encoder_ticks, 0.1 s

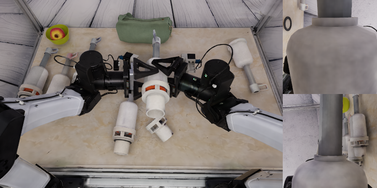R joints 27 85 39 36 -33 89, 339 -37 216, 51 85 -14, -15 -8 -99, 70. L joints -28 98 48 44 57 -95, 304 -23 221, 6 -100 -6, 16 -5 99, 72. Camera 5 1 695, 47 2 -88, 1 -100 -1
2351,3014,2486,2459,1675,3063,70,1724,3165,2597,2554,2701,968,72

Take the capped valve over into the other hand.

2351,3014,2486,2459,1675,3063,85,1723,3163,2595,2559,2700,967,54
